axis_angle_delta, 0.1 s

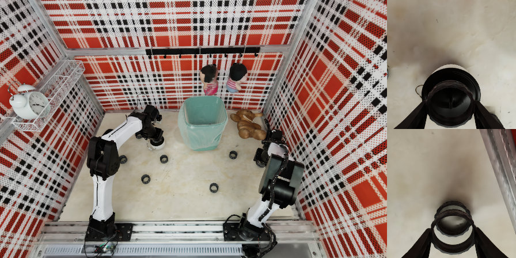R 328 -448 44, 25 -11 -96, -40 -92 0, 55. L 468 146 75, 25 -9 -97, -32 -95 0, 55. Camera -129 -86 890, 63 1 -78, 0 -100 -2

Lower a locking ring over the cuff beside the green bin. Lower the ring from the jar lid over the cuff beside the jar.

right position: 0.6 2.6 2.6; rotation: -0.13 -0.46 0.88 4.3; gripper: 1.4
left position: -0.1 0.0 3.3; rotation: 0.38 0.87 -0.31 0.3; gripper: 1.4
